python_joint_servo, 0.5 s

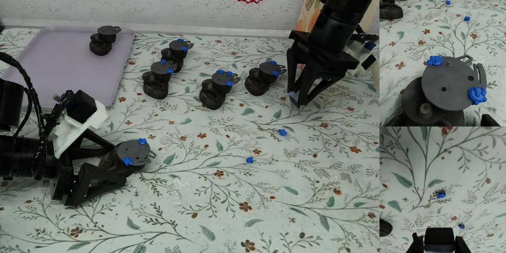R joints 15 111 84 -67 -15 87, 327 -165 93, -8 23 -97, -94 -33 0, 29. L joints -3 101 9 42 55 42, 220 151 19, 31 -85 -43, -93 -36 3, 72. Camera -141 37 413, 76 -2 -65, -1 -100 3
right.servo_j([0.269, 1.932, 1.475, -1.166, -0.263, 1.521])
right.gripper.move(0.029)
left.servo_j([-0.057, 1.759, 0.153, 0.725, 0.951, 0.739])
left.gripper.move(0.072)

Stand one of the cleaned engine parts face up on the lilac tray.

right.gripper.move(0.000)
left.servo_j([-0.061, 1.758, 0.153, 0.756, 0.923, 0.731])
left.gripper.move(0.073)
